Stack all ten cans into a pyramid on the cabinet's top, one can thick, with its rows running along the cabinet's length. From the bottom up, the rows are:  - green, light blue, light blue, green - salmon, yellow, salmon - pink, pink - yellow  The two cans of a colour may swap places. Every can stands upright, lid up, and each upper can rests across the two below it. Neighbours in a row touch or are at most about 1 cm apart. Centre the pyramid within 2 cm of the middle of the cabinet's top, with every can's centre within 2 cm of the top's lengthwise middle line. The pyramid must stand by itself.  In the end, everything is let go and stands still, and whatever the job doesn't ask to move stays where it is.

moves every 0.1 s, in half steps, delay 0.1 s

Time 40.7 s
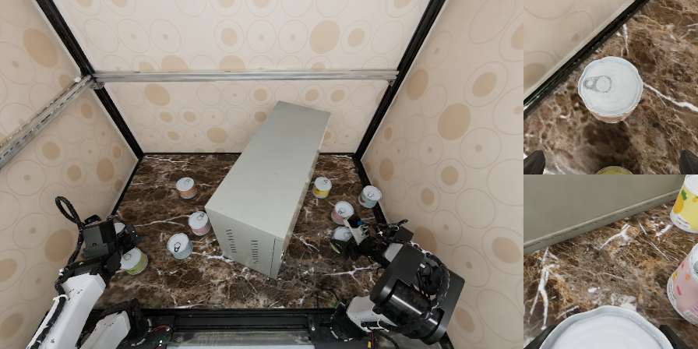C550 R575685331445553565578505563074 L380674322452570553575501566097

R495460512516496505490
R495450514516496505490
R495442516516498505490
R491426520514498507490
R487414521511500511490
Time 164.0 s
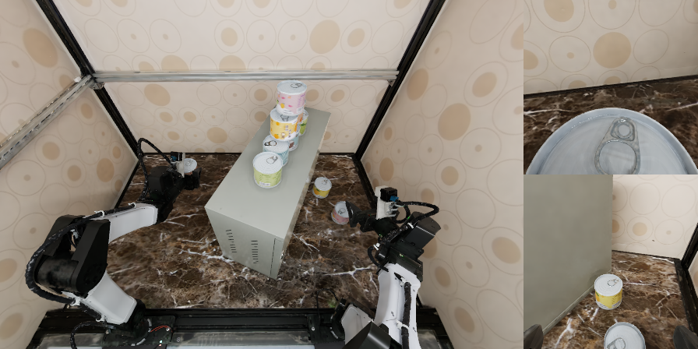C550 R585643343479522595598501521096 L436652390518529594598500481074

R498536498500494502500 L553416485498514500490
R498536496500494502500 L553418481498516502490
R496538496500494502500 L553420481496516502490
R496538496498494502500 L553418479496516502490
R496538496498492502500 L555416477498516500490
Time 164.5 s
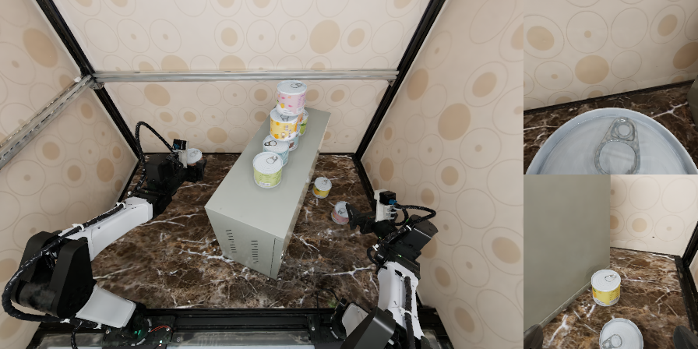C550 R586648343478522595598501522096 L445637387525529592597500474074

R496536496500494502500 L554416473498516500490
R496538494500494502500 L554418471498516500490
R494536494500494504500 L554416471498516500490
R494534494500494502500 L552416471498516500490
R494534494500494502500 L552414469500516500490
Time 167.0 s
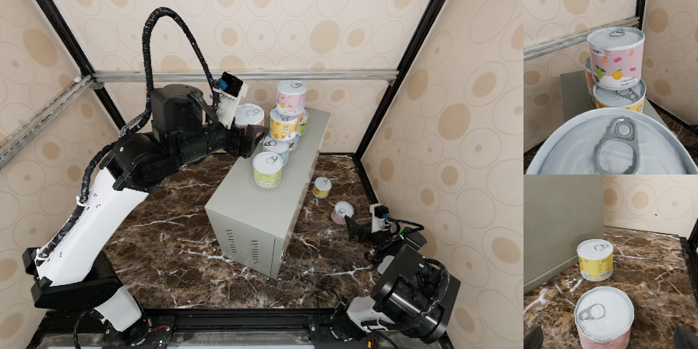C550 R593670346475522594597499525096 L500575352565527572574501433074

R489528489498494506500 L554524505494502502490
R489526487498494506500 L554524503
R487522487498496506500 L546526505
R487522487498496506500 L542522508496500502490
R487524487496496506500 L537520510
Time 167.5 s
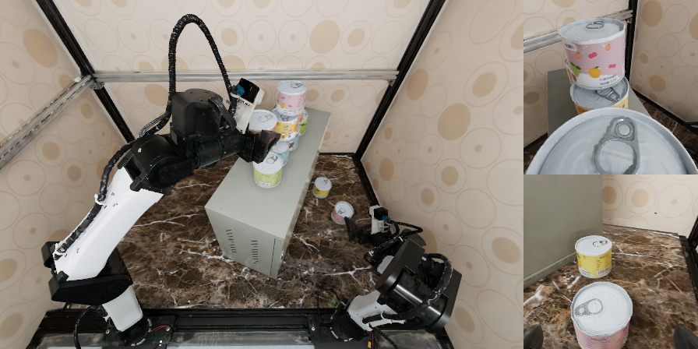C550 R594673346475521595597499525096 L507577351566528570573501431074

R487526487496494508500 L535518512
R487526487496494508500 L533520510496500502490
R487524487496494506500 L535522510
R487522489498496506500 L533522510
R485516489498496506500 L527522510
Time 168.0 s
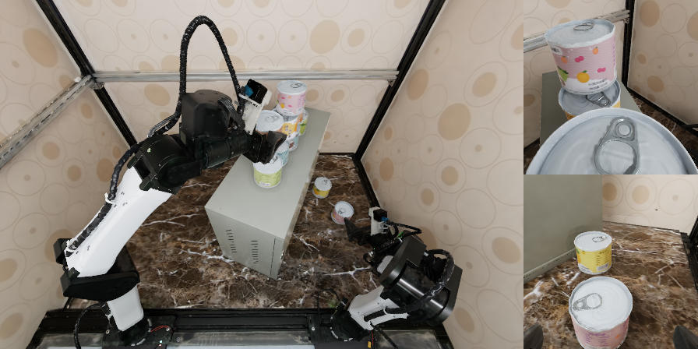C550 R594675346475522594597499526096 L511578351566528570572501431074

R485516489498496506500 L524520509
R483514487496496506500 L520518509
R483514487496496508500 L520516509
R483516487496496508500 L520516509
R483516487496496508500 L518516509
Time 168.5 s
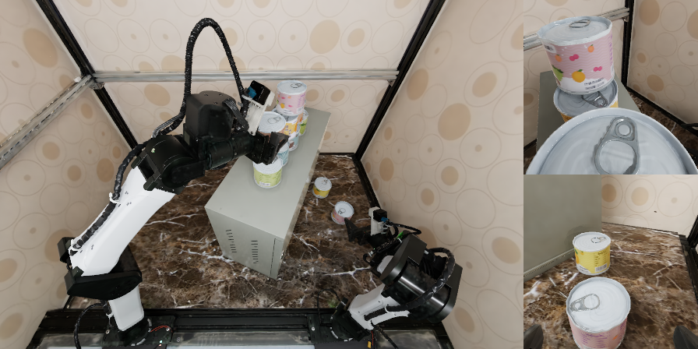C550 R594675346475521594597498526096 L512579351566529570572501431074

R485514489496496508500 L512512505
R490508493498496506500 L504506502
R494506496
R498506496 L498492498
R498504498 L498492498
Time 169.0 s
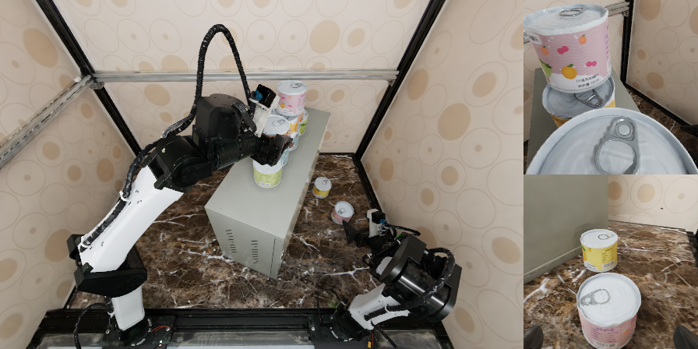C550 R592677344472522594596501528096 L514581352565531569573500431074

L498494498
hold
hold
hold
R497510510 L502506506
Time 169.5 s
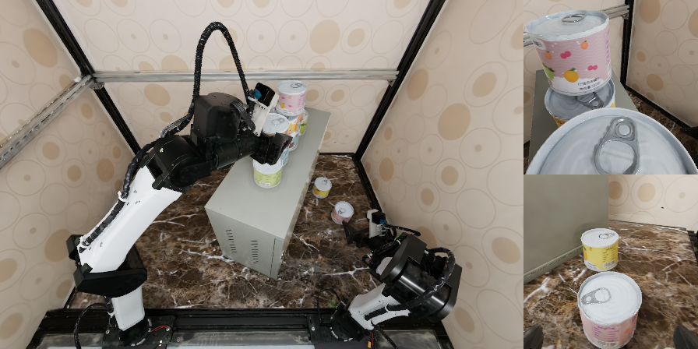C550 R592677344472522594596501528096 L514580352566530569573500431074

R493516520 L501510512
R492526534 L503518516
R491524548502504496500 L505526522
R497520560506506492500 L503528520
R504514568509508488500 L497514516504502496490
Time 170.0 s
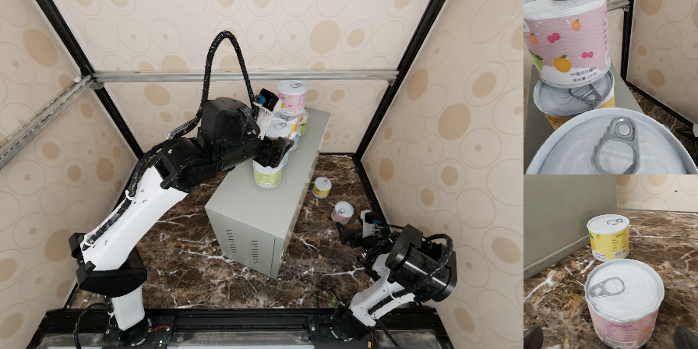C550 R587686348468526591595509531096 L516587354564534568573501431074

R512508571513510487500 L489496511509502490490
R512506571513512487500 L482492505506502492490
R512504563513512489500 L480496503504500496490
R511500557513510491500 L484500503
R511494545511510491491 L486502501502500500509
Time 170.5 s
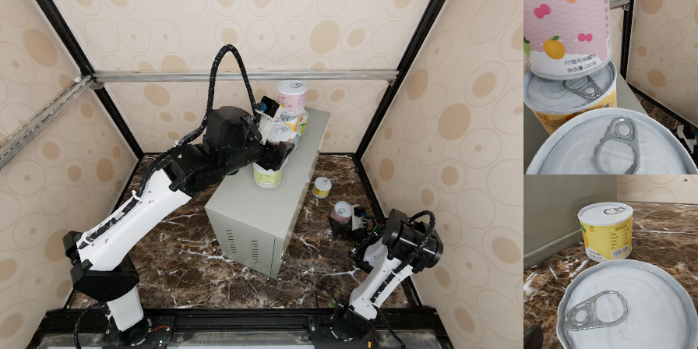C550 R585693358469526591595507531097 L516589355566530569572499431074

R512490539510508493491 L484502501
R514484529510508493494 L484504501502500502519
R513484523510506493500 L484504501500500502518
R513484517508506494500 L484506501500500504515
R511484517508506494500 L486514501498500506506
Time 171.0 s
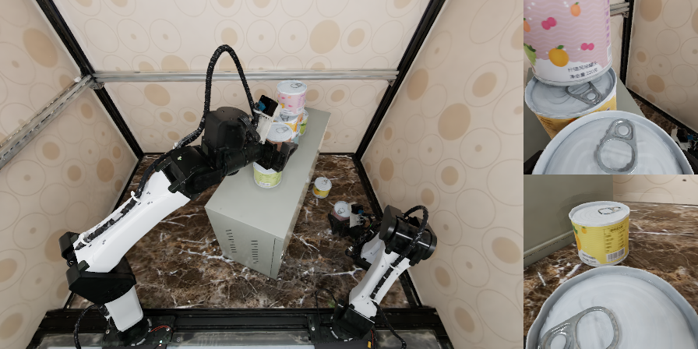C550 R585694361470525592595506529088 L516587355567526570572499431094

R511484517508506494470 L476516495496500508500
R511484517508506492470 L471512484496502508500
R507484512508504494484 L467506474498502506500
R507486510506502494484 L466504466498504506500
R506486508506502496484 L466508466496504508500
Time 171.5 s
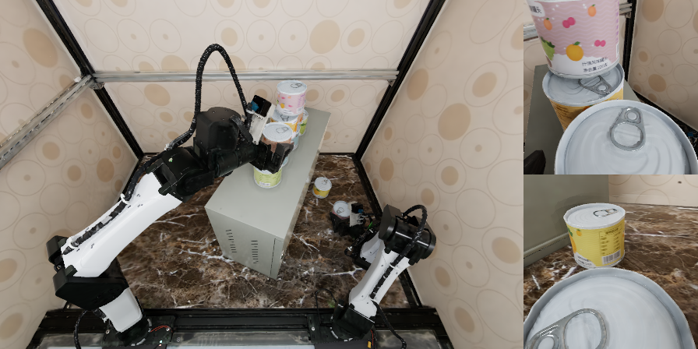C550 R586693362472525593596505527075 L511586353566527570573499432097

R506486506506500496490 L468508468496504508500
R500470504506500496490 L468516470493502510500
R498454504506500496490 L466526470493502512500
R496432504 L466530472491502512500
R494414502 L463532474491502514500
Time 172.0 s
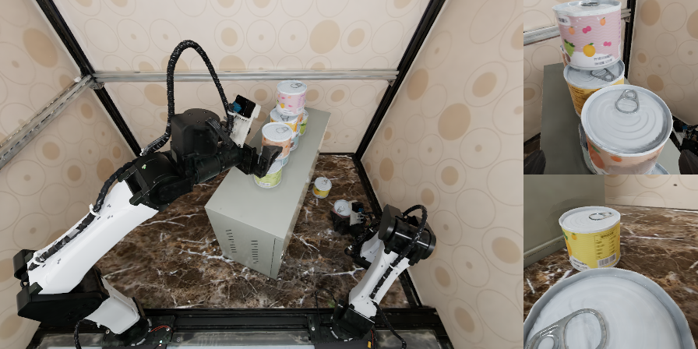C550 R587690363474524594596502526075 L504583347566525570573499431097

R494438498 L463530478491502512500
R494474492 L461532480491500514500
R493506490490500505490 L459534482491500514500
R495512490490500507490 L461534482489500513500
R494504492494500504490 L459536484489500513500
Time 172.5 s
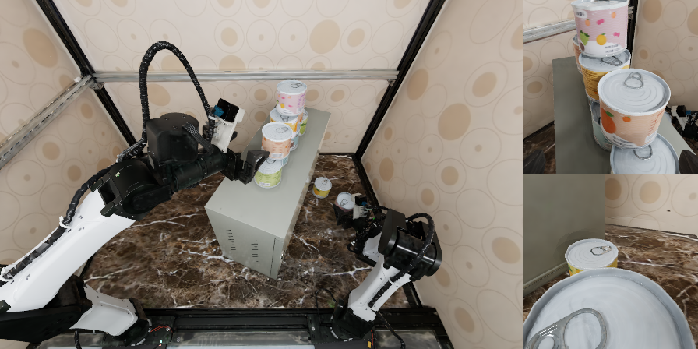C550 R587682364474522594597501526075 L496582343565526571574499432097

R494498494 L459536484489500513500
R494482494 L459540484489500513500
R494468498 L461540486489500513500
R492444500 L461542486489500513500
R488432501500502500490 L463540488489500513500
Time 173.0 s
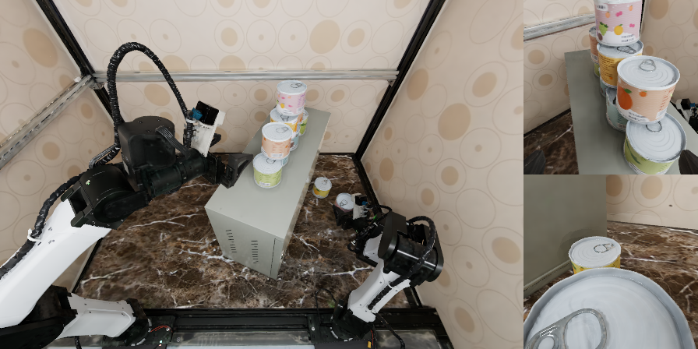C550 R586679363474523594597501526075 L487581340563527572575499434097

R484422501498504502490 L465542488489500513500
R484418501498506502490 L469542490489500513500
R488428503496506504490 L475542491489500513500
R492428506494508504490 L478542493487502513500
R492426506494510504490 L478542493487502511500
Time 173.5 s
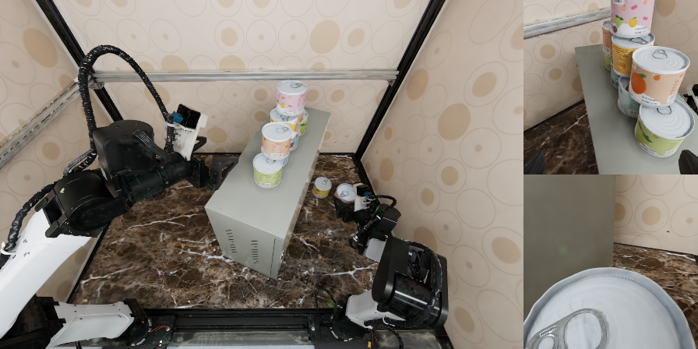C550 R581662362476522595597500525075 L480582338561528574577499436097

R490418503496510504490 L476544495487500511500
R496440504496508502490 L484542493489502511500
R498438504496508502490 L486540493489502511500
R496434502496510502490 L484540495489502511500
R488414501498510502490 L478542495487500511500
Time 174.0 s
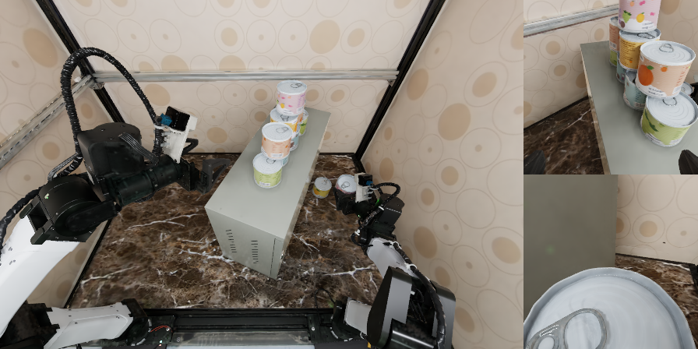C550 R578650362479525595598502521075 L475582337560529574578499437097

R494422502502508500490 L484540495489500511500
R496418502502508498490 L484540495489500511500
R494422498500510500490 L484540495489500511500
R486410495500510500490 L478542497487500511500
R490420497504508498490 L486542497487502511500
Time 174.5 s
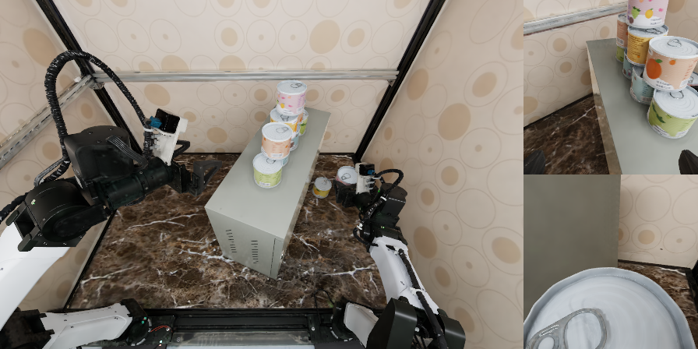C550 R574637361482526595598502518075 L470583336558529576579499439097

R494414496504508498490 L484542495487502511500
R494416494502510500490 L484542495487502511500
R486404491502510500490 L480544495487500511500
R490416493504508498490 L486542495487500511500
R490410491506508498490 L486540495487500511500
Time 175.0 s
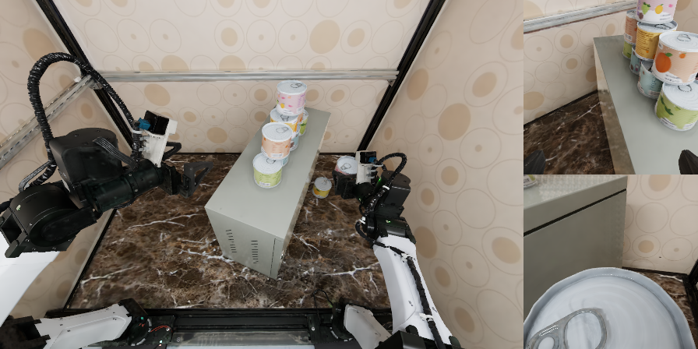C550 R570623359484525595599502516075 L465583335557530577581499441097

R491412489504510498490 L484542495487500511500
R483402487504510500490 L478544497487500511500
R489416489506508498490 L486542497487500511500
R489412487506510498490 L486540495487500509500
R487414487504510498490 L486542495487500509500
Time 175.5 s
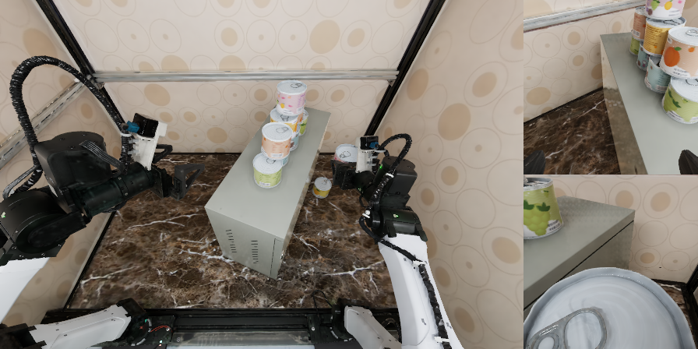C550 R566611357486526596599501514075 L461583334555530578582500443097

R479402487504510498490 L480544497487500511500
R488420493506510500490 L486542497487500511500
R488426495504510500490 L488540497487500509500
R486434497500512500490 L486544497485500509500
R474420497502510500490 L480546497485500509500
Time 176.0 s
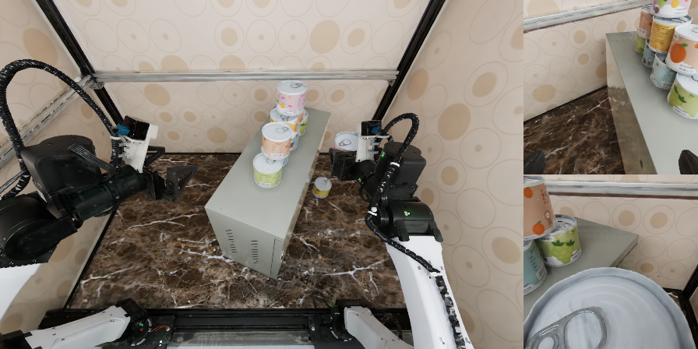C550 R559597354488526596599501512075 L457584333552530580584500445097

R484430497506510500490 L486542497485500509500
R488430495506512500490 L488542495485502509500
R484430495504514500490 L486542495485500509500
R470416496504512500490 L480544497485498509500
R484432499506510500490 L488542497485500509500
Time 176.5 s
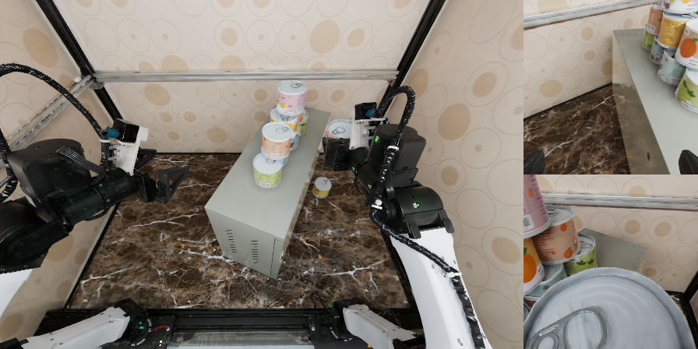C550 R550584352488526596599500513075 L452585332550531581585500448097

R486434497506512500490 L488542497485500509500
R482438497504514500490 L486544497485500509500
R466426498504512500490 L480546497485500509500
R454424497506512502490 L478544495485498509500
R458432498506516502490 L478542495486498507500
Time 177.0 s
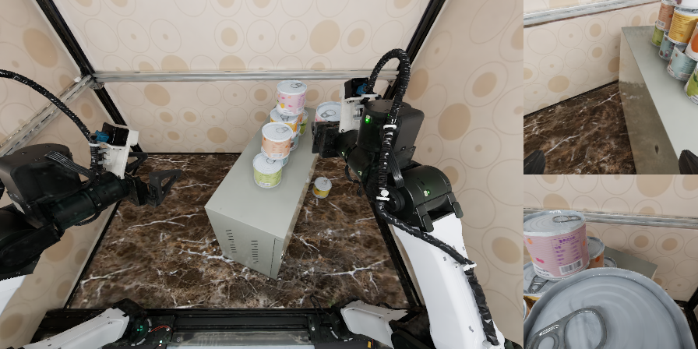C550 R540571350487523596599500513075 L447586331546531583587500451097

R464446500504516500490 L482542495486500507500
R457466508500518500490 L480546497484498507500
R451480513500520498490 L482546497484500507500
R441490517498520498490 L482546497484500507500
R465498516498518498490 L490544497484502507500
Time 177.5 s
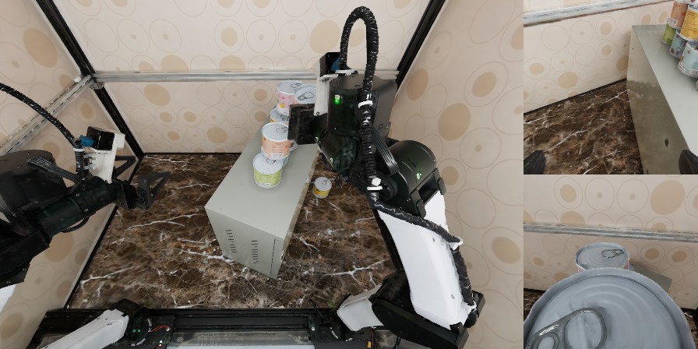C550 R525563349488522597599499512075 L441587329542531585590500455097

R477502521500520500490 L492544498484502507500
R485506519500518500490 L492542498484500505500
R483498517504518502490 L488544499484500505500
R475498517504514502490 L490542499484500505500
R479502517502512500490 L494542502484502505500
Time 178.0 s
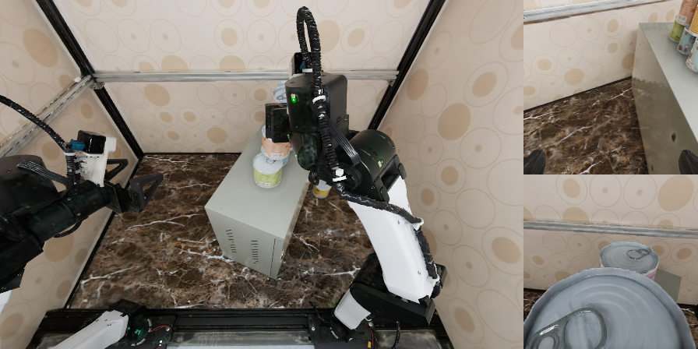C550 R518565351493524597600498508075 L437587328540532586591500458097

R487500519502512500490 L496542502484502505500
R491500516502512500490 L494542502484502505500
R493500514502512500490 L494542500484500505500
R491502514502510500490 L494540500484500505500
R491502516502510500490 L492540500484500505500
